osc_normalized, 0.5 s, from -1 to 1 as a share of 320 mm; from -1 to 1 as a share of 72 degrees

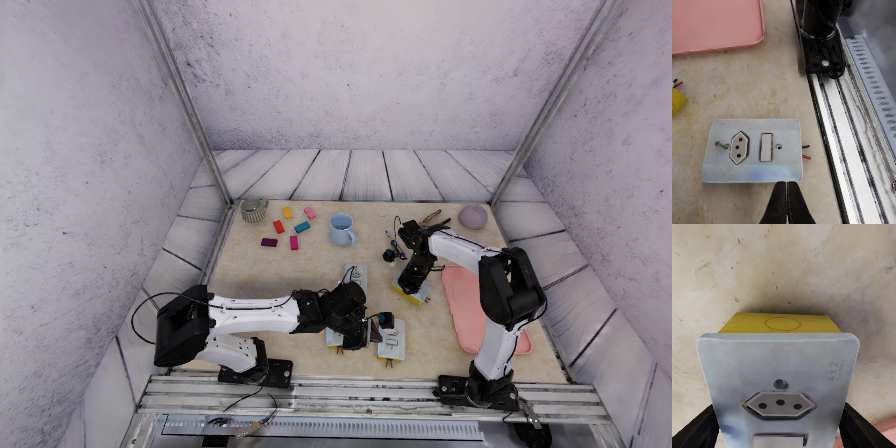R 301 -150 54, -1 0 -100, 86 -51 0, 75. L 82 -26 129, -5 -76 -65, -100 6 0, 0. Camera -186 57 890, 65 6 -76, 9 -100 0

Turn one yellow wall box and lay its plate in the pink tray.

[0.000, -0.001, 0.000, 0.003, 0.002, 0.222, -0.40, 0.000, 0.000, 0.000, 0.000, 0.000, 0.000, 1.00]
